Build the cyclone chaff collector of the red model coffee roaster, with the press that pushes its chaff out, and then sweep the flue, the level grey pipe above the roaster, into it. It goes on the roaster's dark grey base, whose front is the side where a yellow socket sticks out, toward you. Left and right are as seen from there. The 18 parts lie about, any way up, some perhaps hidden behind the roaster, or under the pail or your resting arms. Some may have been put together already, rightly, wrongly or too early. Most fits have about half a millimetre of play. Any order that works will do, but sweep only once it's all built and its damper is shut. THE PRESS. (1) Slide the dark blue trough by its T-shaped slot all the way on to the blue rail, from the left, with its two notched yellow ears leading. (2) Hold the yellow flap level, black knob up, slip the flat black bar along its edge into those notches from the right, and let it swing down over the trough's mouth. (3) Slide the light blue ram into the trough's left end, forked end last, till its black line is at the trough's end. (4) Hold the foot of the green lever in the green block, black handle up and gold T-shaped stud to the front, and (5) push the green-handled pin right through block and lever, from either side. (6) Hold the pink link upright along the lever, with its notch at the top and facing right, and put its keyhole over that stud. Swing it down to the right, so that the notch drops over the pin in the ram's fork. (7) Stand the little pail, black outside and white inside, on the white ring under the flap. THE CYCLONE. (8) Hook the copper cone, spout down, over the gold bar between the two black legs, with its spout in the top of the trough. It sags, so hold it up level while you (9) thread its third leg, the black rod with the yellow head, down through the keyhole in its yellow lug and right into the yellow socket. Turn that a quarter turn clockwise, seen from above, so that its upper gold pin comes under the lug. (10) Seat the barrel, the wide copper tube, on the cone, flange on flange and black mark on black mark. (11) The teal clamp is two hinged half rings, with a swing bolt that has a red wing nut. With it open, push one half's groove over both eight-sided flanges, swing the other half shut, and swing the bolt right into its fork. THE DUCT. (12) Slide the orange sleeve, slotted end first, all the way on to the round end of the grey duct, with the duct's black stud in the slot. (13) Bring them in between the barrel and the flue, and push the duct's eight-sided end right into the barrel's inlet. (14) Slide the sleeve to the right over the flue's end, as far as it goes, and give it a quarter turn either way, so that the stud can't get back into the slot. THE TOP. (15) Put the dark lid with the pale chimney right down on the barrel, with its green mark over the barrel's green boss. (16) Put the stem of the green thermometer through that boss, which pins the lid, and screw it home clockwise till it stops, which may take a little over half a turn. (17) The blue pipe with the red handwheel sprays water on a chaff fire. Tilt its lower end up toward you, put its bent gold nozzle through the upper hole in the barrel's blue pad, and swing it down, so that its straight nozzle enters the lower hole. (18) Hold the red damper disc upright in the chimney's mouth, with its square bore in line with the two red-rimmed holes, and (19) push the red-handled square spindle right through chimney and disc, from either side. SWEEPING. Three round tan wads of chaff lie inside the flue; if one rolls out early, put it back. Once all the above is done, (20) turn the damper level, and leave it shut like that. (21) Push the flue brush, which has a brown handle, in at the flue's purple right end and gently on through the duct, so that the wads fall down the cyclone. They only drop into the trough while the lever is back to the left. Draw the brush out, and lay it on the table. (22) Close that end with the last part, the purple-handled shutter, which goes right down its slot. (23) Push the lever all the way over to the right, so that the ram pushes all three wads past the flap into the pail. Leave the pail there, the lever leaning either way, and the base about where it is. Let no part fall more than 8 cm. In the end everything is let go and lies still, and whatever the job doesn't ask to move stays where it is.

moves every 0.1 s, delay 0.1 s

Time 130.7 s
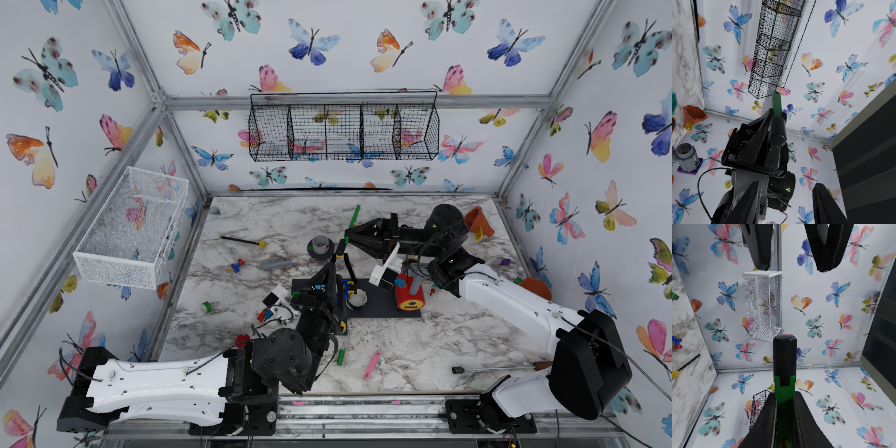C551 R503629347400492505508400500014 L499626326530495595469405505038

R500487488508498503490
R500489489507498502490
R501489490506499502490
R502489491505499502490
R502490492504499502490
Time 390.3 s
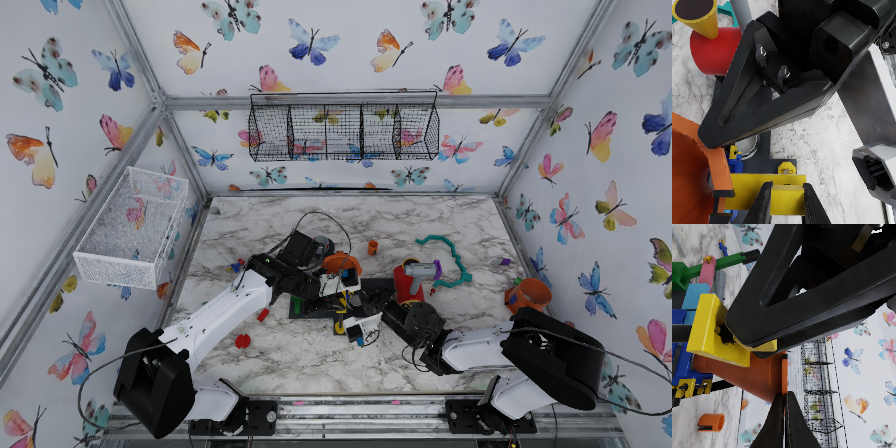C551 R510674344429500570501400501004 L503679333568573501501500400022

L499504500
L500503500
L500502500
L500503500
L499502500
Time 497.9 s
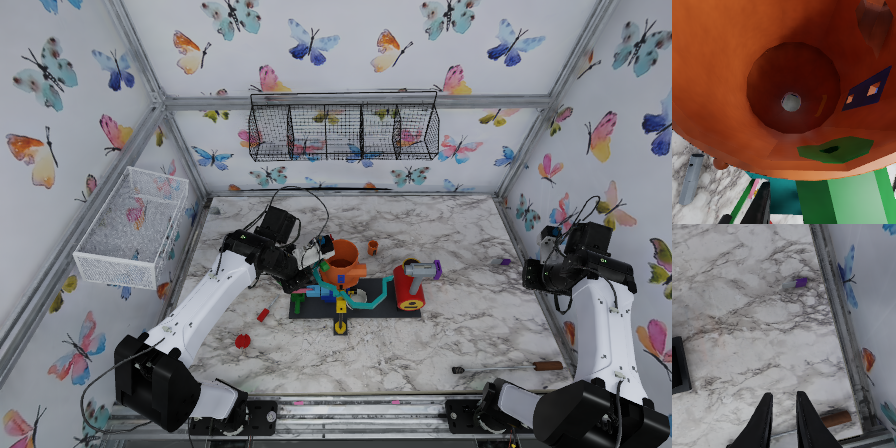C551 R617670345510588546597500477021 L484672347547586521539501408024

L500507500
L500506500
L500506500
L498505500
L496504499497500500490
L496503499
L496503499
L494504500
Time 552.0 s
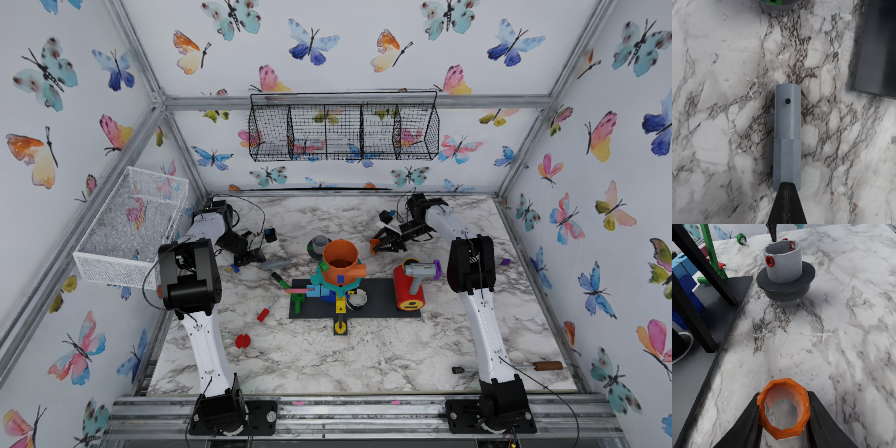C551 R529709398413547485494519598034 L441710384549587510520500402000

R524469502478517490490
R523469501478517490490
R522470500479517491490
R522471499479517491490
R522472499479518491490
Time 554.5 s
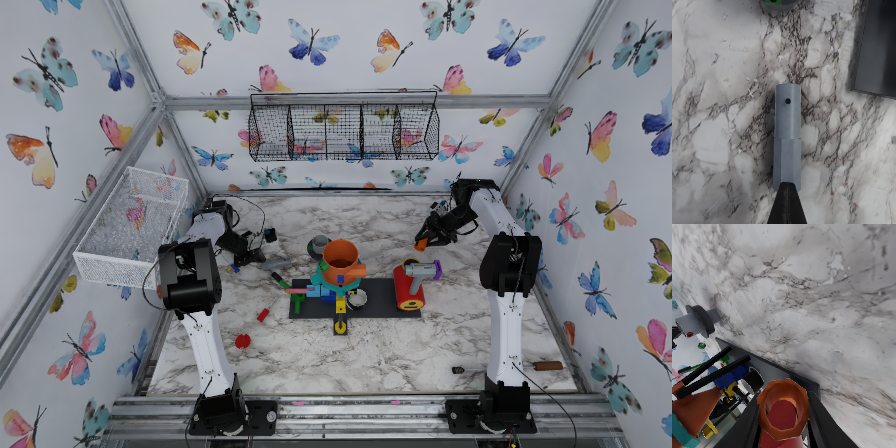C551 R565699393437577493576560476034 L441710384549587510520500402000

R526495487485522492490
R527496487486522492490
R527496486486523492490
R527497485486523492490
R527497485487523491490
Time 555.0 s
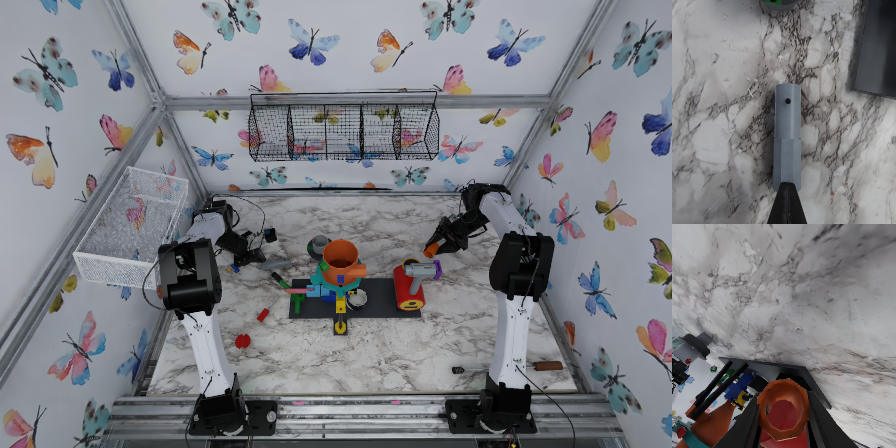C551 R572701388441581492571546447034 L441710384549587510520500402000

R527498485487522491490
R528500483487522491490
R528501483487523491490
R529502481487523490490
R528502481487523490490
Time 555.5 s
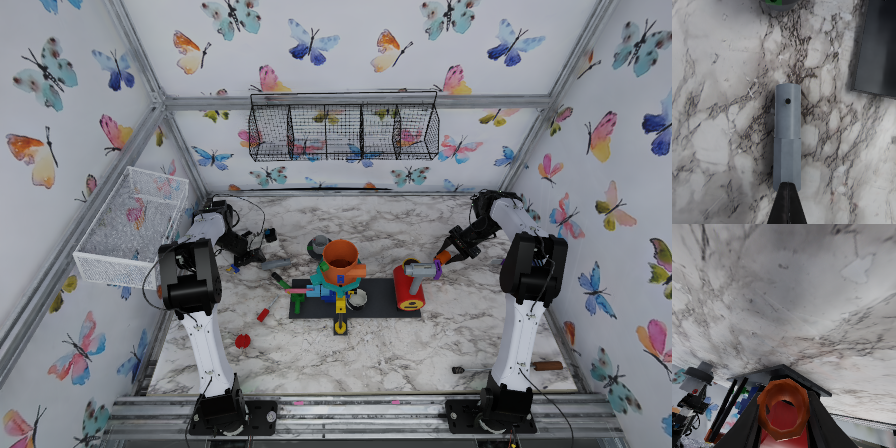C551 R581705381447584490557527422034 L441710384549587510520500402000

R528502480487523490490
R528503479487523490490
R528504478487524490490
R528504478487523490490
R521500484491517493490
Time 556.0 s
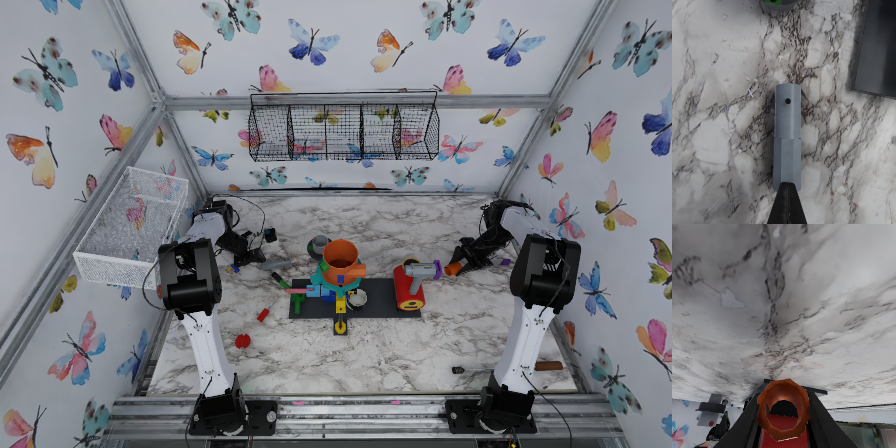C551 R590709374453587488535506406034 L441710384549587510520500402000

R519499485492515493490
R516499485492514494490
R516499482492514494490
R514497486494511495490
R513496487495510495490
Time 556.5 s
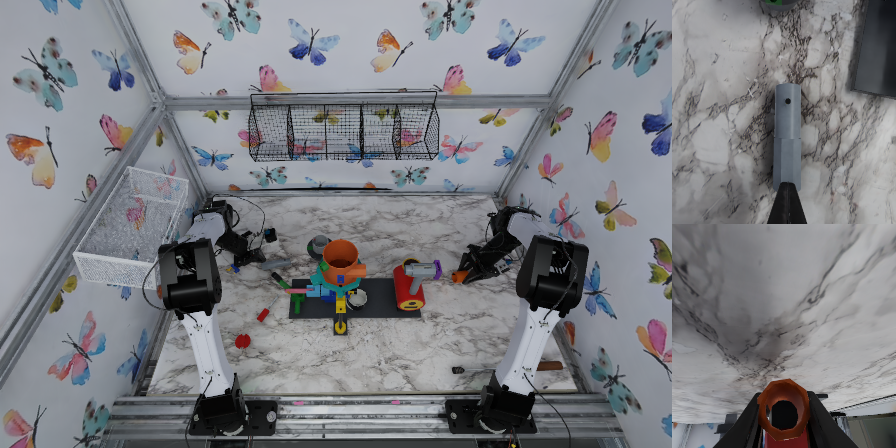C551 R595712369455588486517493402034 L441710384549587510520500402000

R511495489496508496490
R511495487496508496490
R511496487496508496490
R511496487495508496490
R511496488495508496490
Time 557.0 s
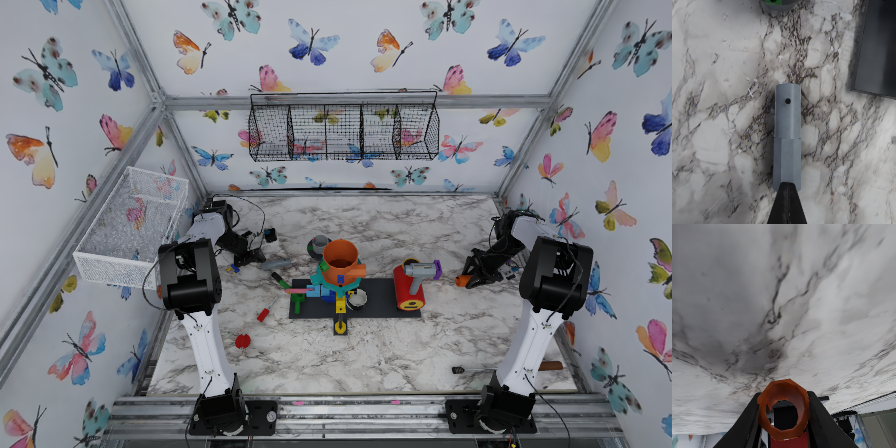C551 R597713366457589485507487401034 L441710384549587510520500402000

R509494490497505497490
R507494491498504497490
R506493492499502498490
R505492493
R505492493
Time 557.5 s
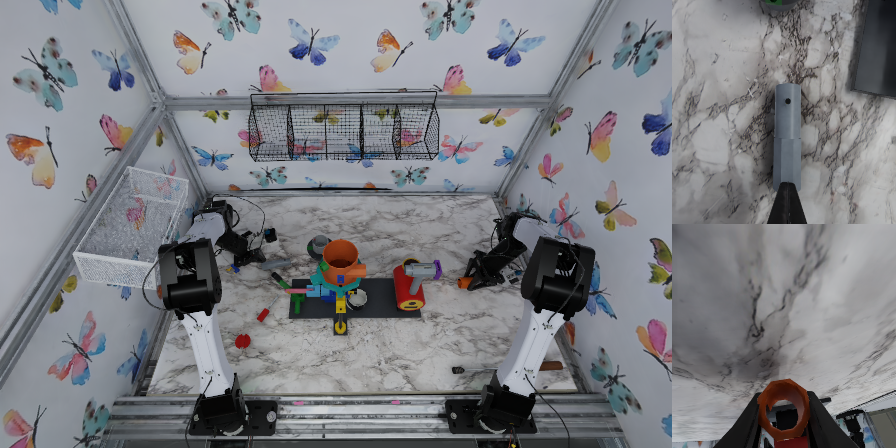C551 R599714365457589485502484401034 L441710384549587510520500402000

R505492493
R504493494
R502496495
R500499495
R499501495
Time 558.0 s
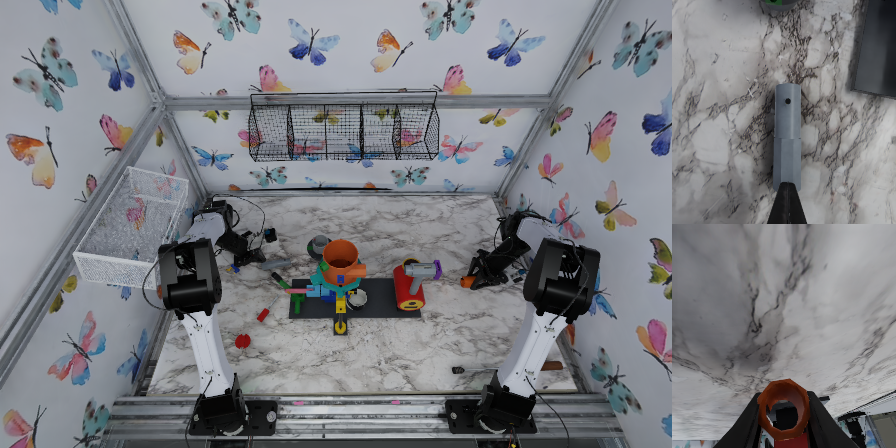C551 R600712364459590486501485401034 L441710384549587510520500402000

R499500496
R500500498
hold
hold
hold
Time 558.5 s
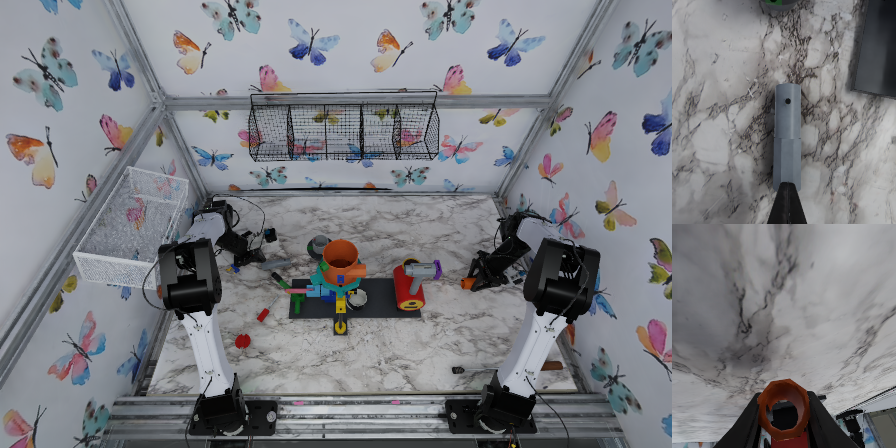C551 R600712363459590485501483401034 L441710384549587510520500402000

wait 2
R501505502501500499490
R501508504
R501509504502500499490
R501512504
R501514503501499499490
R501513503
R500514503
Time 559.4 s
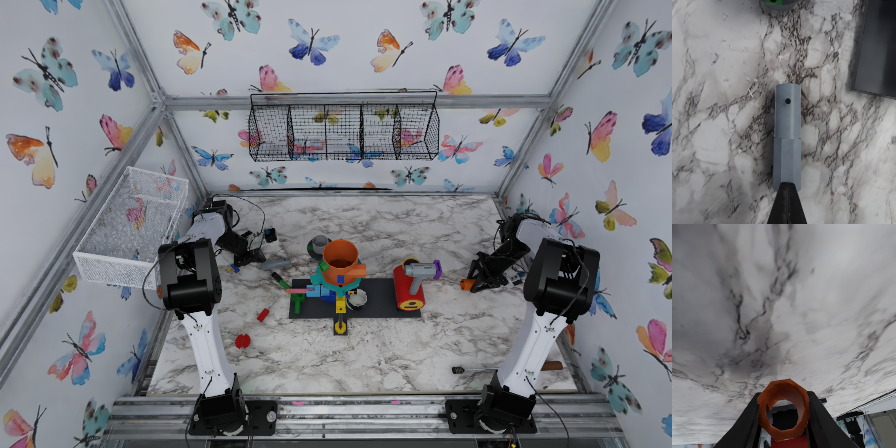C551 R600713363459590485501484401034 L441710384549587510520500402000

R499516501
R499516501499499499490
R500514502
R500512503
R499512503
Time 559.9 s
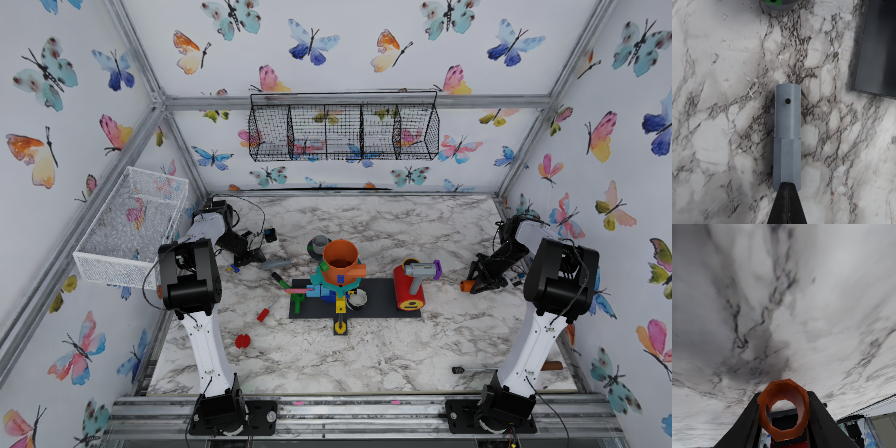C551 R600715363460590485501484401034 L441710384549587510520500402000

R499511503
R499511503
R499510502
R499506502
R499502502
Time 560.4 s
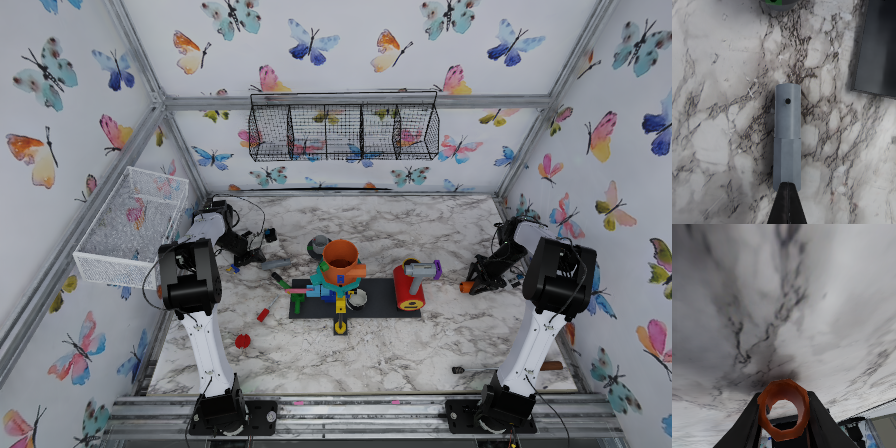C551 R601717363460590484501483401034 L441710384549587510520500402000

hold
hold
R499501501500500500514
R499501501500500500514
R499501500500500500510
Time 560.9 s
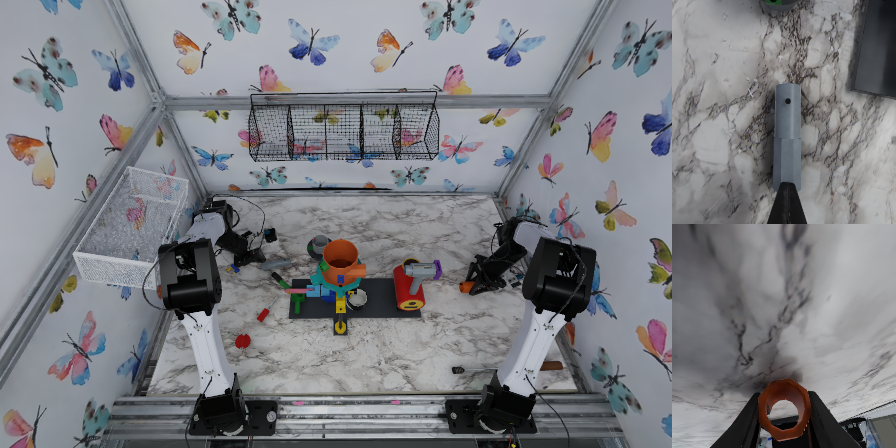C551 R601718363460590484501484401041 L441710384549587510520500402000

hold
hold
R500499498
R500499498
R500499498
R500499498
R500499498
R500499498
R500499498
hold
hold
R500499498
hold
hold
R499499499
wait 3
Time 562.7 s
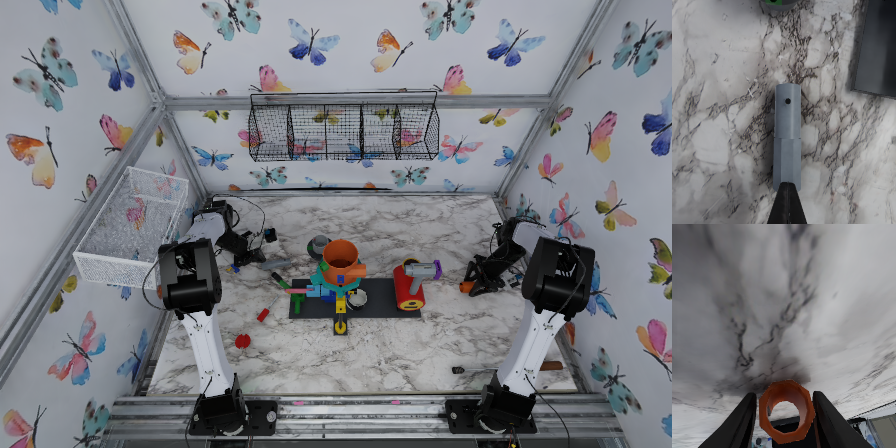C551 R600718363460590484501483401046 L441710384549587510520500402000

hold
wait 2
R503487495497500501500
R505475489494500502500
R510467495496500501500
R515464504500500500500
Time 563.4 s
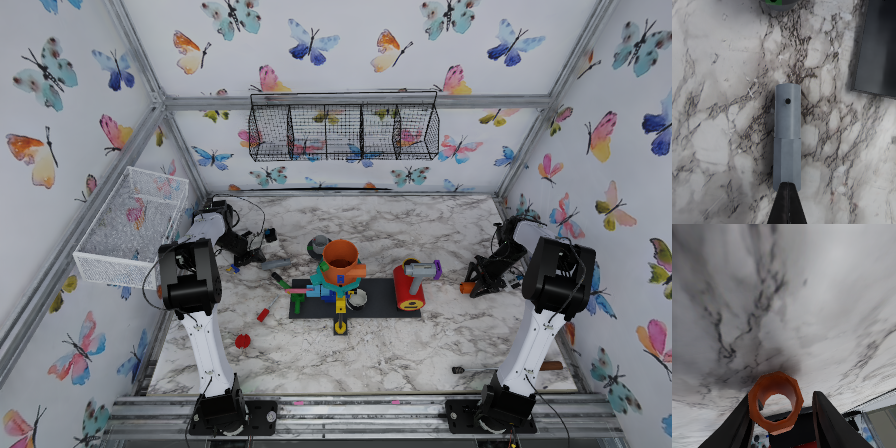C551 R600715361459589480501479402046 L441710384549587510520500402000

R513468507506492501500
R508472506510485501500
R503475502512478502500
R501474502514475503500
R501470504517473503500
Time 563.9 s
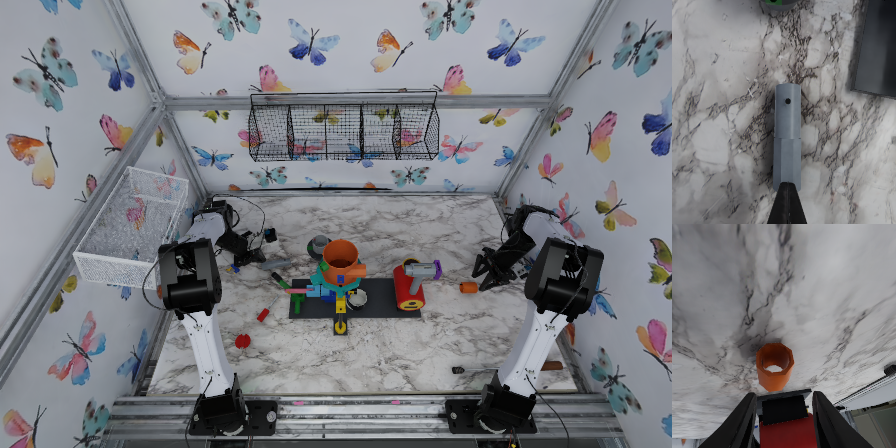C551 R603707362459589480513484402046 L441710384549587510520500402000

R501468505518472503500
R501468504518471503500
R501470504518471502500
R500472504517471502500
R500472504517471502500
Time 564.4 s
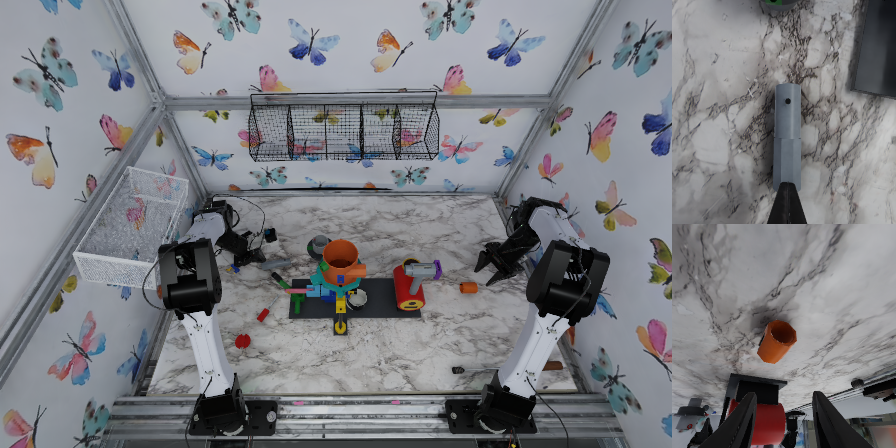C551 R604699362461590482543500410046 L441710384549587510520500402000

R499473505518470502500
R499474505518470502500
R499475505518470502500
R500476506518470502500
R500477506518470502500
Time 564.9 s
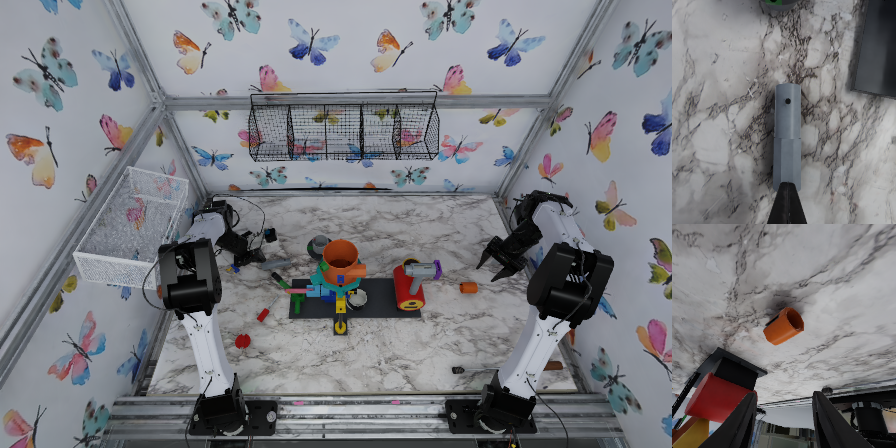C551 R604693362463591483569515430046 L441710384549587510520500402000

R499478506519470502500
R499479507519470501500
R499480507519469501500
R499482508519469501500
R499483508519469501500
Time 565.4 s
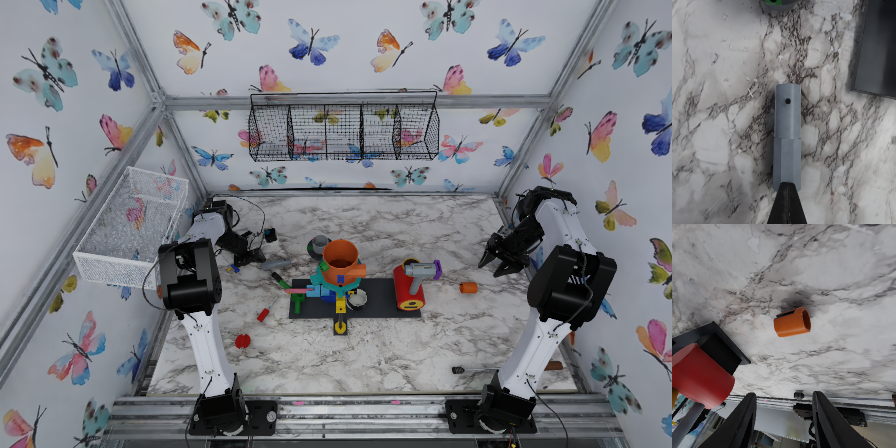C551 R604690363465592485587527460046 L441710384549587510520500402000

R499485508519470501500
R499486508519470500500
R499488509519470500500
R500491510519469500500
R500495510519469500500
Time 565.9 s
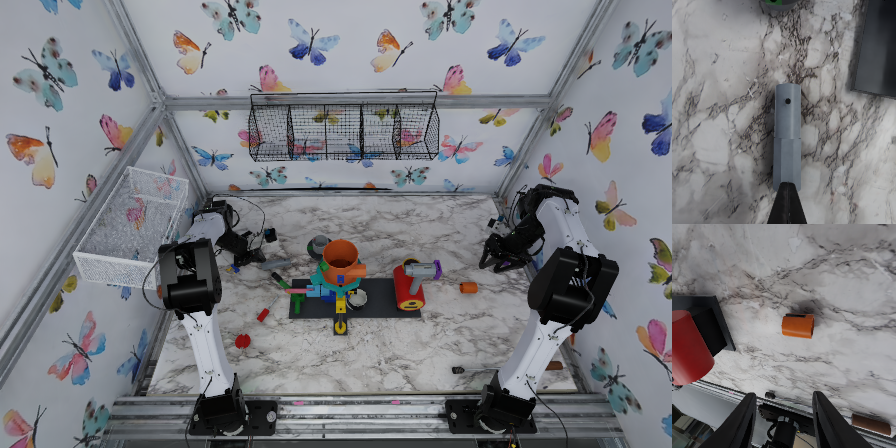C551 R603687363467594488594533499046 L441710384549587510520500402000

R500497510519469500500
R499499510519469500500
R499499512520469499500
R499501512520469499500
R500502513520469499500
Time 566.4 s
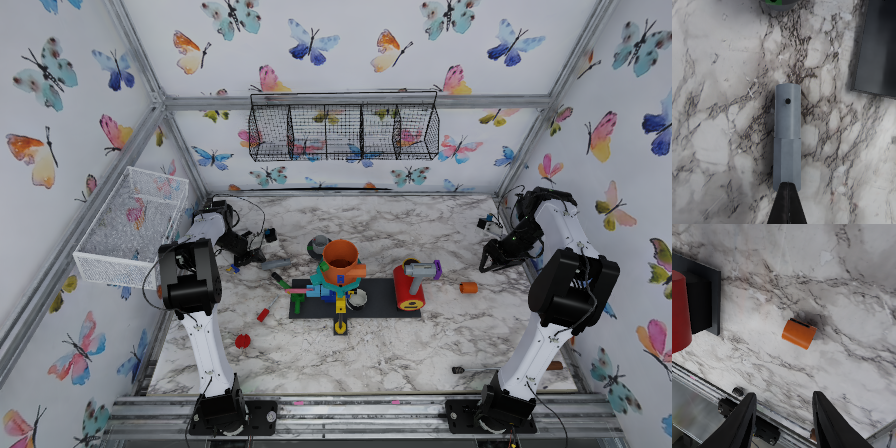C551 R603689363469594489589533532046 L441710384549587510520500402000

R500503513519469499500
R500505514519469499500
R500506513519469499500
R500506513519469499500
R500507514519469499500
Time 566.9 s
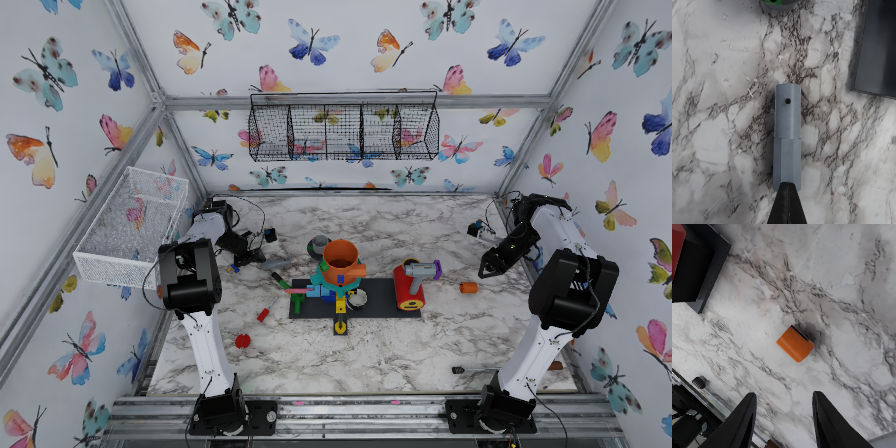C551 R603694363471595491572528564046 L441710384549587510520500402000

R500507515520469499500
R499509514519469498500
R499509513519469498500
R499509512518469498500
R499509511517470499500
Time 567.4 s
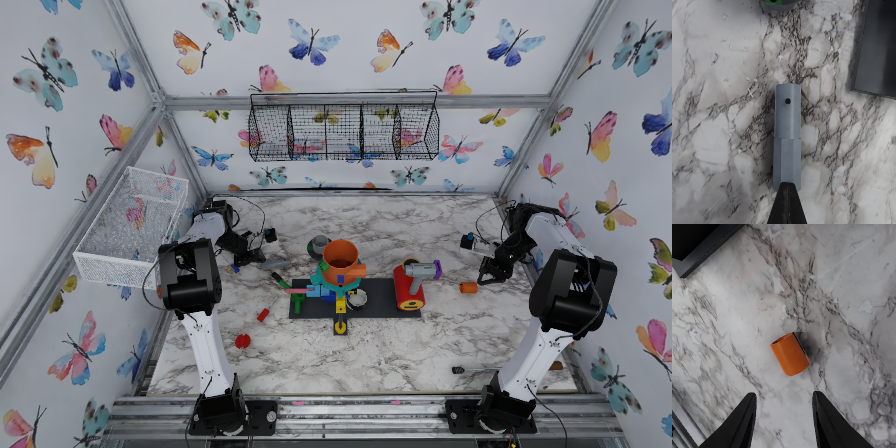C551 R603700363472596494545518588046 L441710384549587510520500402000

R499504512514477499500
R499503511513479499500
R498502511512481499500
R498504508511482500500
R498502508510485500500
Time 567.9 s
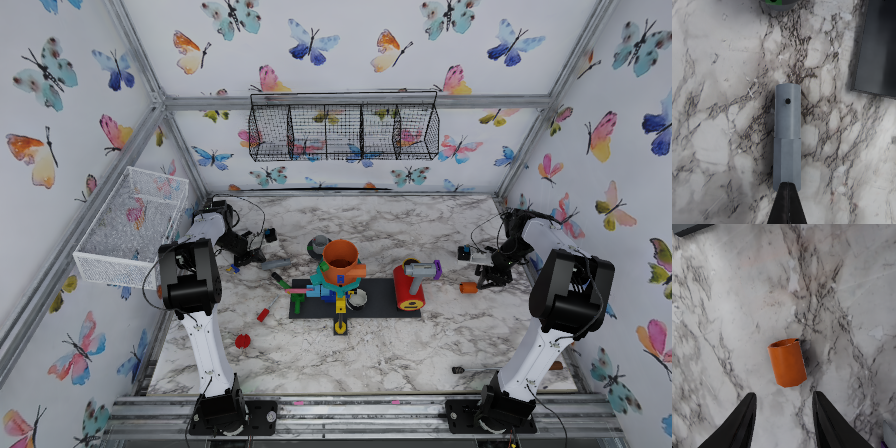C551 R603705362473596495521511597046 L441710384549587510520500402000

R498502508510486500500
R498502508510486500500
R498502507509486500500
R498500508509488500500
R498497509508491500500
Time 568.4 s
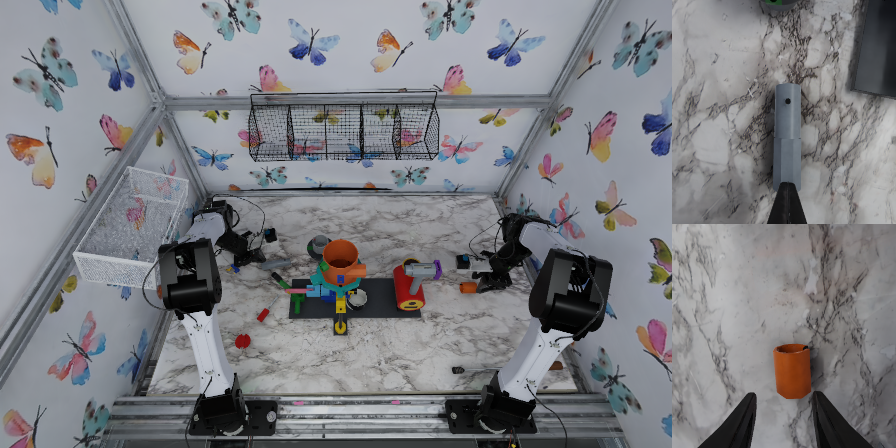C551 R602708361473596495506507600046 L441710384549587510520500402000

R498496509507494500500
R499495509506496500500
R499495509506497500500
R499495508506498500500
R498495507505499500500
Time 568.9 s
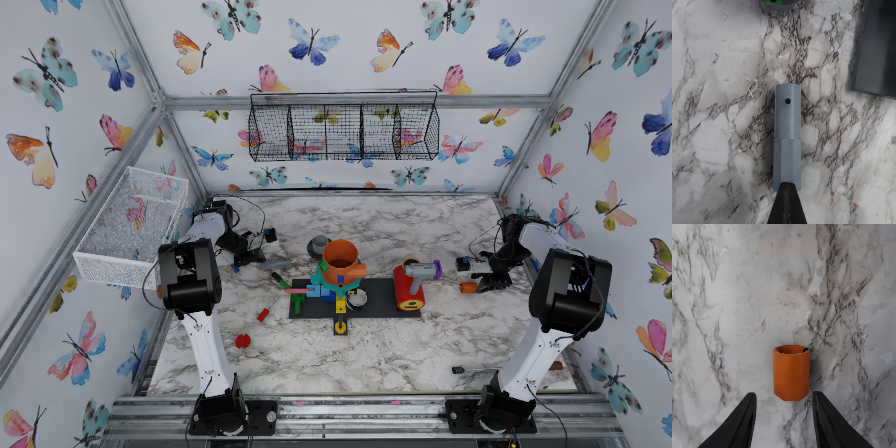C551 R602709362474596496500504600046 L441710384549587510520500402000

R498495505504499500500
R498497503
R499499501
hold
hold
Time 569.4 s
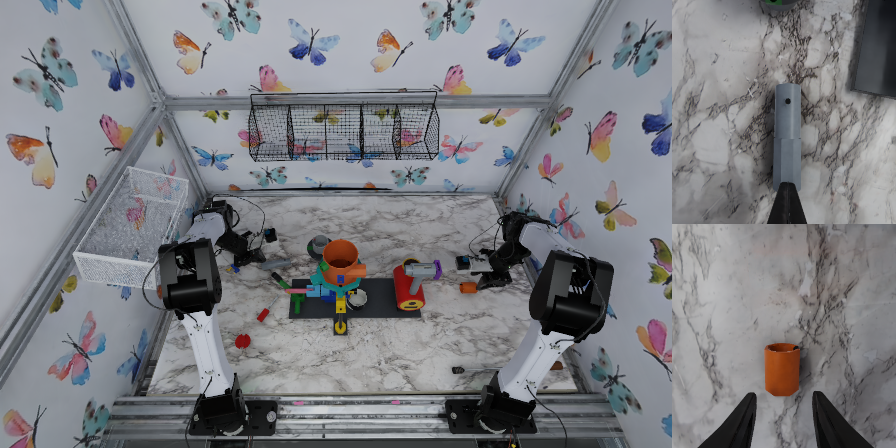C551 R602707364475597500499500600046 L441710384549587510520500402000

hold
hold
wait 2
R500503501
R499506503501501500500
R499508504
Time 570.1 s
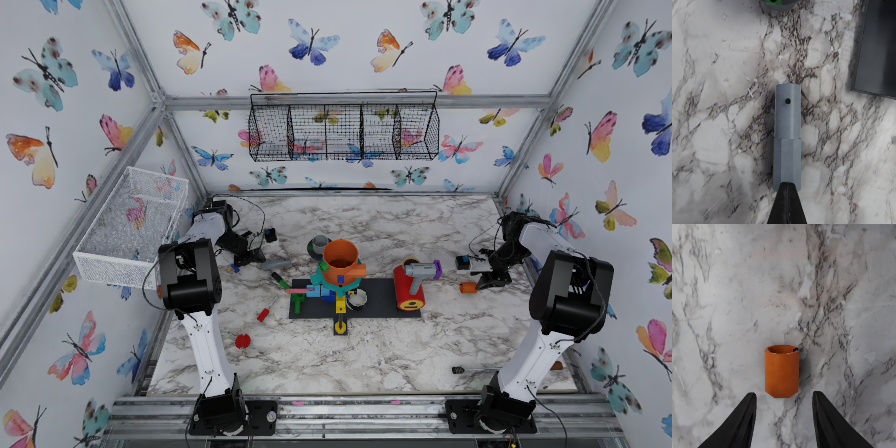C551 R602708364474597500499500600046 L441710384549587510520500402000

R498510505502501499500
R499508505
R497508503
R497508502
R497508501499501500500
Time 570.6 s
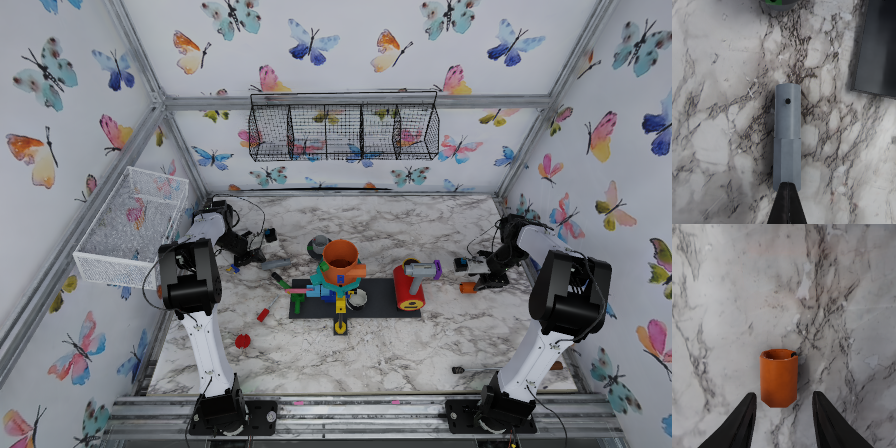C551 R601710364474597501499498600046 L441710384549587510520500402000

R497509501
R497510501
R496512500
R496513499
R496513500498501500500
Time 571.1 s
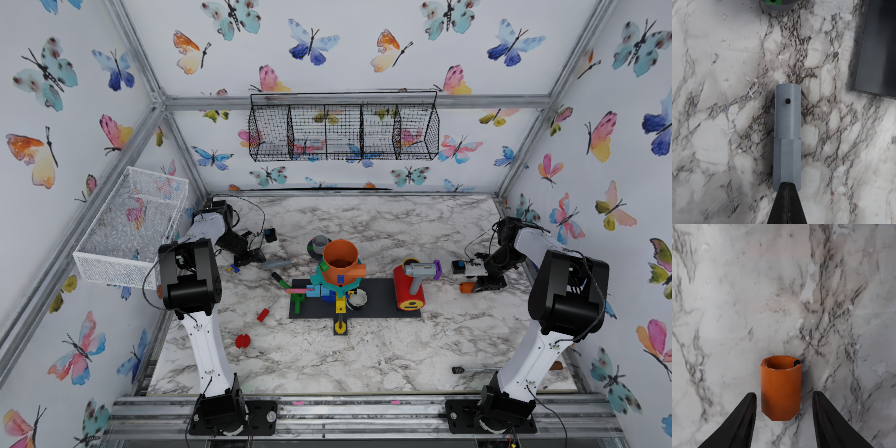C551 R600713363474597501498498600046 L441710384549587510520500402000

R497513500
R496514499497502500500
R496515498497502500500
R497514498497501500500
R498512499497501500500
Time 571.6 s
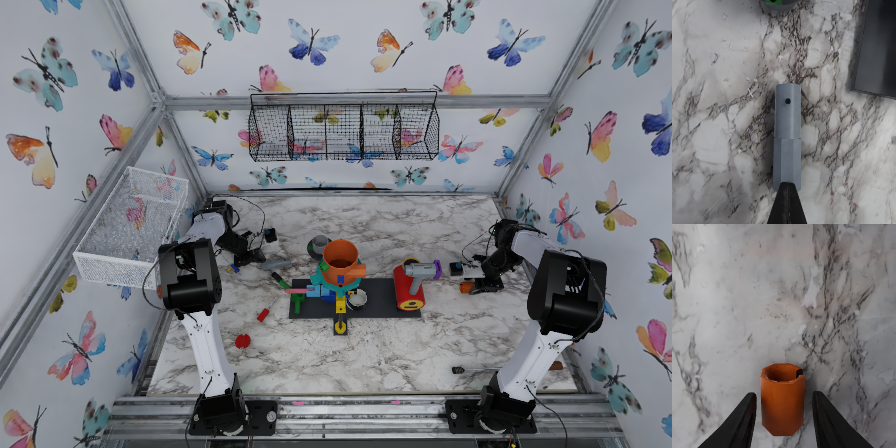C551 R599714363474597502499498600046 L441710384549587510520500402000

R499510500497501500500
R499510499497501500500
R499510499497501500500
R499510499497501501500
R500508499497501500500
